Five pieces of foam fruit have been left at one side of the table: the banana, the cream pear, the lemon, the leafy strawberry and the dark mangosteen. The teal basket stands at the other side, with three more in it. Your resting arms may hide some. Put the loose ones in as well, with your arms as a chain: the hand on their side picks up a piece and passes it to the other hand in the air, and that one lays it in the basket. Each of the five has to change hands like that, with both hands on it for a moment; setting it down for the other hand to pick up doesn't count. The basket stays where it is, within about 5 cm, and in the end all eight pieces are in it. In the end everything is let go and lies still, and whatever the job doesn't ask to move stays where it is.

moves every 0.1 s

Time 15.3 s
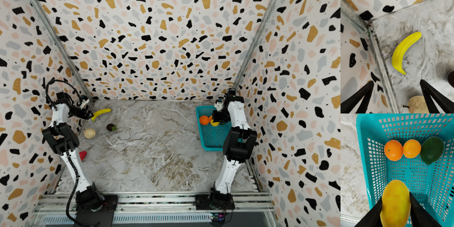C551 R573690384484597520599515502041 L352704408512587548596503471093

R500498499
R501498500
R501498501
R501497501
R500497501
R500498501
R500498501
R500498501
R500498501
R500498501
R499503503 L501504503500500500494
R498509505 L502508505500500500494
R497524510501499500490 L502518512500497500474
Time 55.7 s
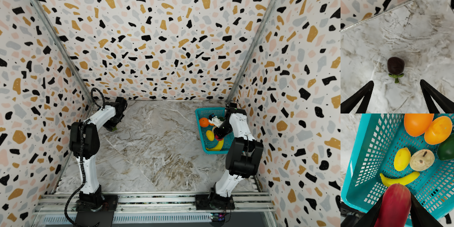C551 R575696361492599510584501555043 L401704387453586520539500592093

R501499497 L497502496498500502500
L499502497
R501499502
R501499502
R501499503
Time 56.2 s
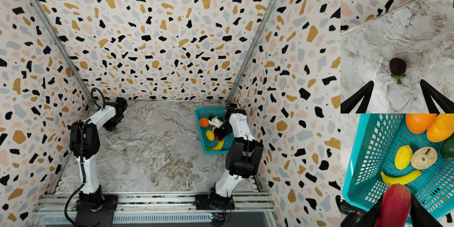C551 R575696360492599509584502555043 L400704386451585518539502592093

R501499503
R501499503
R500499502
L501499502
L501499502
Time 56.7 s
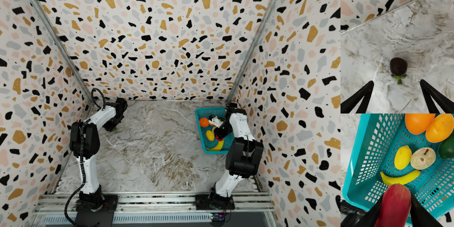C551 R575696360493599509584501555043 L400705386451585518539503592093

L501499501
hold
hold
hold
R500507501 L498503502498500495500
R501514502 L495507504496501491500
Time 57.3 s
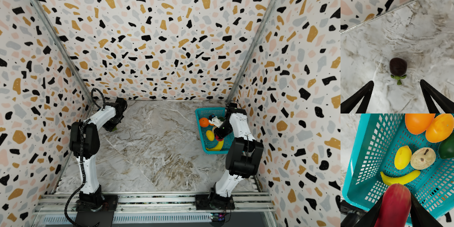C551 R575696361493599510584501555043 L400705386452586518539502592093

R503531504 L490518507492501481488
R505548505 L489527510488503473488
R502557504 L493537509490504477492
R500559507 L499543505492505484500
R498546507 L508534502495505491500
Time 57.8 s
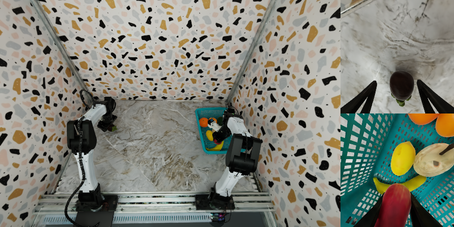C551 R576710361492599509584502554043 L391715388471595509536503593081

R498534507 L512526504498505494500
R498522505 L510517504499504496500
R497517501 L509512503499503496500
R497517498 L508510502499503497500
R496517495497500502490 L508510501498503497500
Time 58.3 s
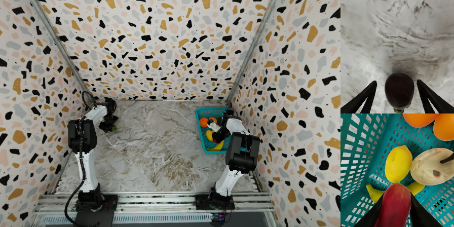C551 R577713364493599513584499554043 L392718389473596510538501592081

R496517494496500502520 L508510500498503498491
R495517494496500502520 L508510500498503498491
R496509494496500502519 L506509499498502498460
R498497496 L505506499499501498460
R500477496 L504503499499501499460
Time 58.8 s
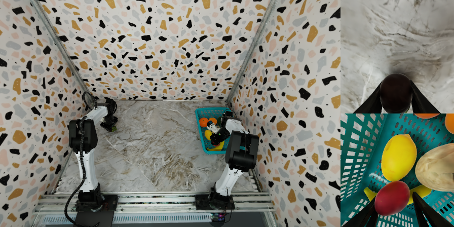C551 R576716363492599510584501554062 L393720389475596509540502592046

R502462495 L503502499499501499460
R496443496 L504491499499500500460
R490431496 L504481498500500500460
R470434495501500503500 L517460495505510501490
R453444494499501506500 L529440494511520501490
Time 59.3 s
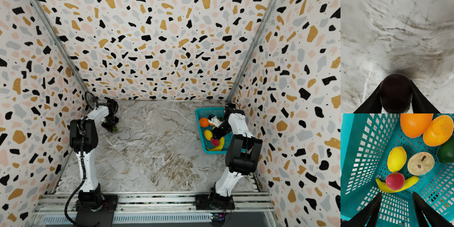C551 R573699365492599512584500554062 L396719387476597508545504589046

R436460493496503514500 L543430491519535502490
R431467494495506521500 L552426495528545503490
R432471497495509527505 L552435500533551503490
R430473500495511531505 L551446507536554503490
R427475503494511535510 L550454513537556503490
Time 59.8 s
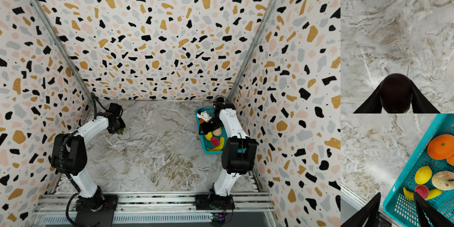C551 R551690365471595509583520552067 L415703378488592537583489555046

R424476504494510538508 L551454516538557502490
R423475507494510540512 L553450517540558502490
R423474509494510541508 L555446517542559501490
R423475509494510540511 L559444514543561500490
R425473509494509539508 L560444511543561500490
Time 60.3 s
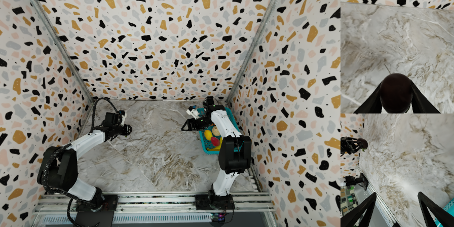C551 R521685366432573507569562537086 L435699375529575559595481476046

R430468511497508535509 L562444507544562499490
R435461512500507532505 L563444502544562499490
R445457512502506527500 L566446498544562498490
R453453511504505523500 L568452495542562498490
R465455510506504518500 L573453495540561498490
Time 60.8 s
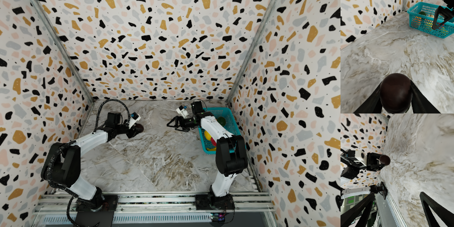C551 R501682368415552509552581526092 L454693373568557547559496419046

R474461508506503514500 L574449494540559497490
R484467505506501510500 L568453492534548496490
R491472502506500507500 L560462489527538496490
R494476500506499505500 L544472492518524496490
R495477499506499504500 L531477497512514496490
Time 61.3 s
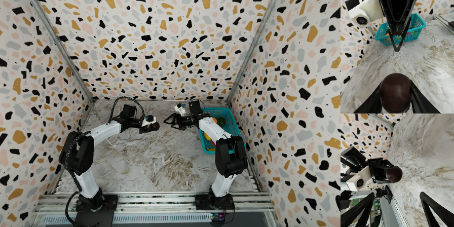C551 R496678370412545512547585524092 L481685371587546516504525403046

R495478498507498504500 L517478501509506496490
R495478498507498504500 L508477504507503495490
R496480498506498504500 L504475507507502495490
R497486499505499503500 L503475508507501495490
R498493500 L503475507507502495490
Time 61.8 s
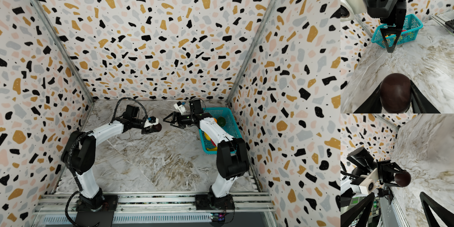C551 R495672370410541514543585529092 L484685369588546514501526404046

L503476507507502495490
R500502500 L503478506506502495490
R501503500 L502484504504501496490
R501503500 L500489503503500498490
R501503500 L499493502
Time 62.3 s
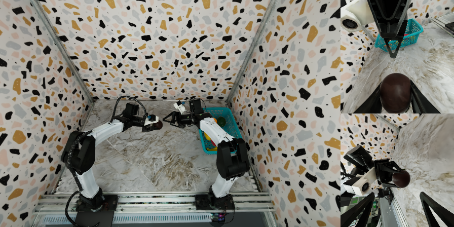C551 R495671370409540514542585530092 L485681371589542514500530405046

R501503500 L499494502
R501503500 L499495501
R501502500 L499496501
L499496501
L499496501
L499497500
L499497500
L499497500
L499498500
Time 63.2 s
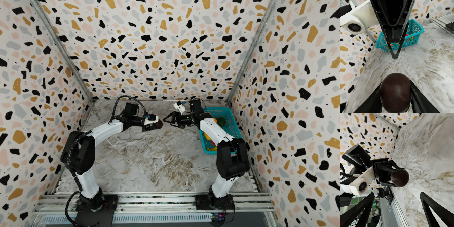C551 R495672370410540514543585530092 L485680371590542514501532405046

hold
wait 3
R495504501
R490506502
R478513505
R467519508
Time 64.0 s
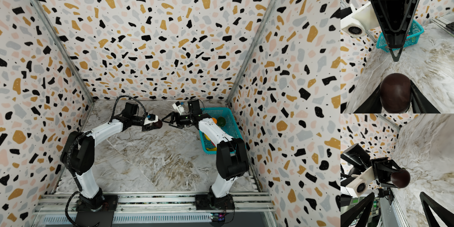C551 R491672369409540513542586530092 L485680371590542515501532405046

R461524511
R461527514
R472521514500503499500
R481513514501503499500
R490505513502503500500
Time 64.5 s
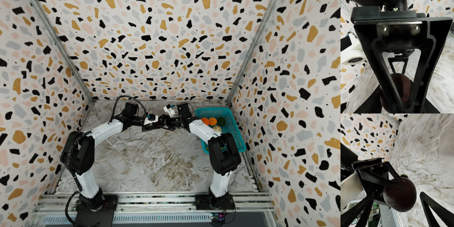C551 R480680370410541511543586529092 L485680371590542515501532405046

R494502512502503500500
R495501510502502500500
R495502509
R495502508502501500485
R494502508502501500485
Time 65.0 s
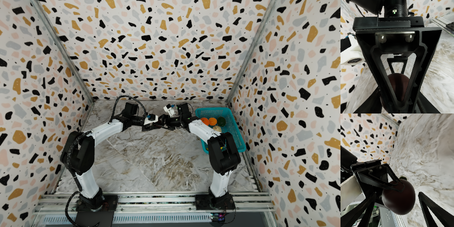C551 R480680371410541512543586528086 L485680371590542515501532405046

R495501507502501500460
R495499506502501500460
R497497504502501500460
R498496503501500501460
R498496503501500501460
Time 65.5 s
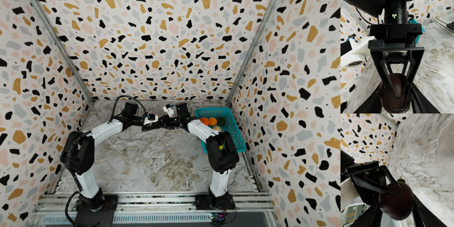C551 R479681372410542513543585528050 L484680372590542515501532405046

R498496502501500501460
R498497502 L502501498
R498497502 L502501498
R499497502 L501501498500501500534
R499497502 L500500499500501500534
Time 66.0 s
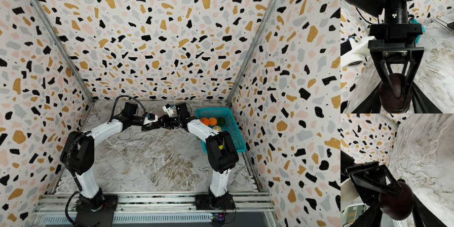C551 R478681373410541513543586529050 L484680372589542516501532405064

R508495500 L495498498500501500533
R518497496 L491496497500501500506
R538496492500499496490 L481491495500501499513
R555493487500498493490 L471485494501501499510
R571490486501497489490 L462482492501502499506
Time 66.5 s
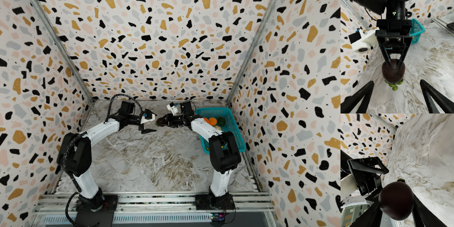C551 R488680375412544516547583529050 L478676372589542518503532405093

R574487484503494486490 L460483488500503499500
R576489484503491481490 L466488485499504499500
R578496481502490476490 L472490485499505498500
R584505480500489471490 L481492487499505498500
R589519480497490466490 L487493489499505498500
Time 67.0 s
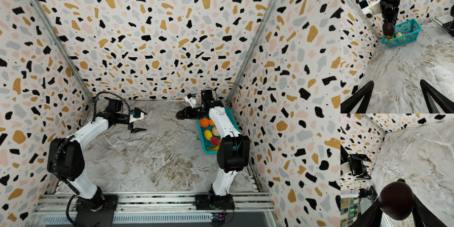C551 R518670381425561524565563542050 L465672370588543518504532405093

R591529481494490463490 L494494492499505498500
R592531480493490462490 L498493494500505498500
R591530482494489463490 L500494495501504497500
R591529484494489464490 L500496496500503497500
R588535488494490467490 L500497496500503497500
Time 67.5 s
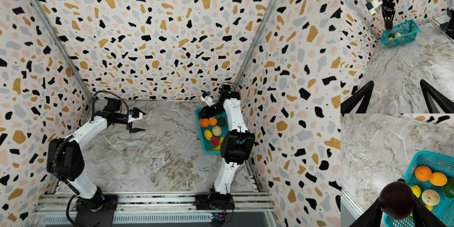C551 R553676386458587527584525548050 L465671369589543517502532405093

R584541492494491469490 L499497496500503497500
R558550492493492476490 L499498497500502498500
R534554494494492481490 L500499498
R514548492494494488490
R503541491494495493490
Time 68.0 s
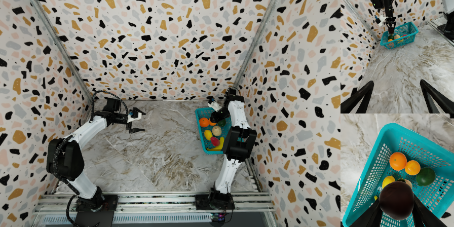C551 R572690388481595525586503551050 L464670368590541515501532405093

R499526491494496496490
R499518489494497498490
R499515485493497500490
R498515482492498501490
R498516480491498501490
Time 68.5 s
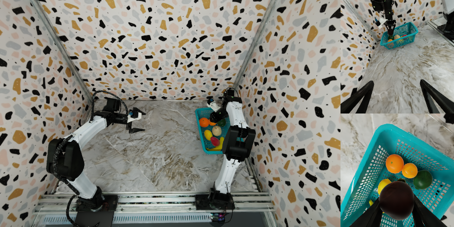C551 R572692391485595529585497552050 L464670368590541515501532405093

R498516479490498501490
R498512481491498501490
R498507486493499501490
R499506490495499501490
R500504493497500501490
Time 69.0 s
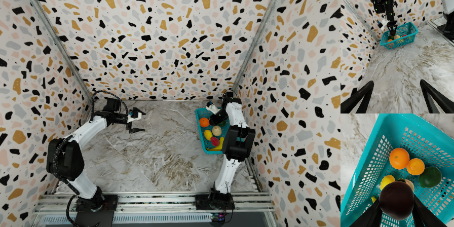C551 R572696387484596522584502554050 L464670368590541515501532405093

R500503496
hold
hold
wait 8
R499505502502500502490
R498511504504500503490
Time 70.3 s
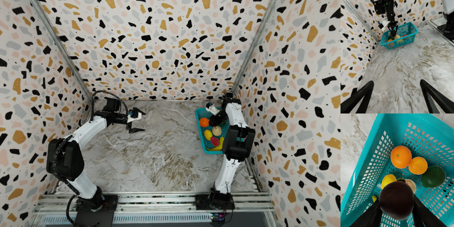C551 R571698386483597520584504554050 L464670368590541515501532405093

R496524505508500506490
R495531509513500509490
R495530516514500507490
R495520526515500503490
R494507528513500501490
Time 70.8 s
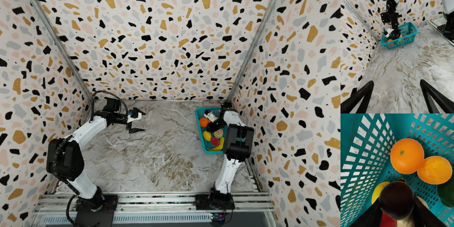C551 R570713385476594524584508554050 L464670368590541515501532405093

R495507521509500501490
R494506513505500501490
R494505508503500501490
R494502505
R495501505
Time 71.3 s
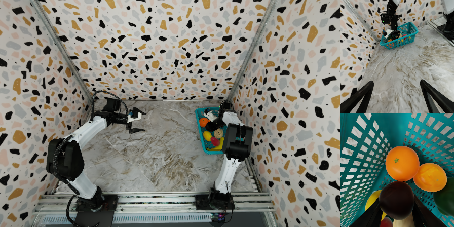C551 R570714390477593530584503555050 L464670368590541515501532405093

R495501504501501501520
R495501504501500501520
R497496501501500501518
R500490497
R507473491
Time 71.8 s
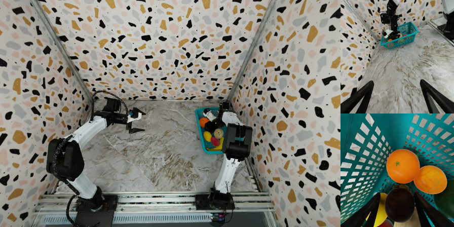C551 R569714390476592531584503555069 L464670368590541515501532405093

R512456485
R515440480500500500512
R519424481503500500512
R518426482504499499516
R514437480503498499510
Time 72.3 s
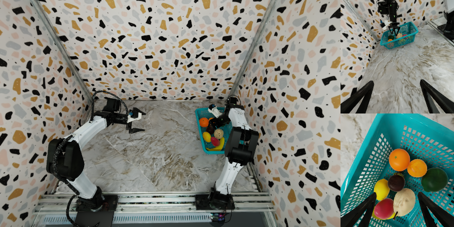C551 R573698386476592531585505553087 L464670368590541515501532405093

R508455481501498500509
R505466483
R504474487
R504476491
R504477494503498498500
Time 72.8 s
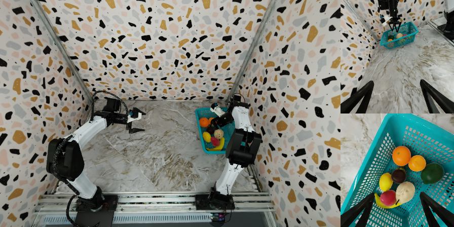C551 R574693382474593527584508554092 L464670368590541515501532405093

R504477496504499498500
R505477498505499498500
R505478498505499498500
R504479498504499498500
R503486499503499499500
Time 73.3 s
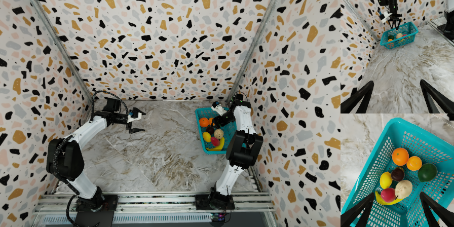C551 R575688382475592531584504554092 L464670368590541515501532405093

R501495499
R500503499
R500505499
R499504500
R500504500
R500504500
R500504500
R500504500
R500504500
R500504500
R500504500
R500504500
R500504500
R500504500
R500504500
R500504500
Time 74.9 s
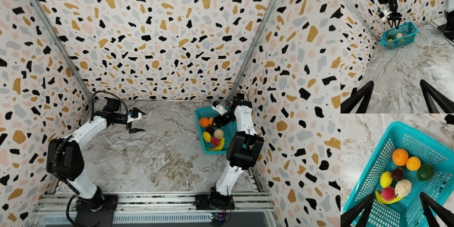C551 R575686381475592531583504555092 L464670368590541515501532405093

R500503500
hold
hold
hold
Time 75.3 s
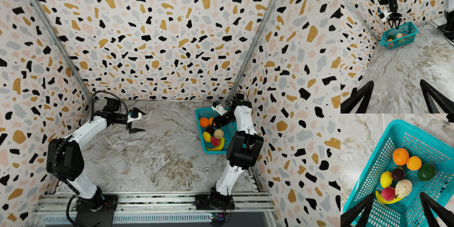C551 R575687381475592530583505555092 L464670368590541515501532405093

done
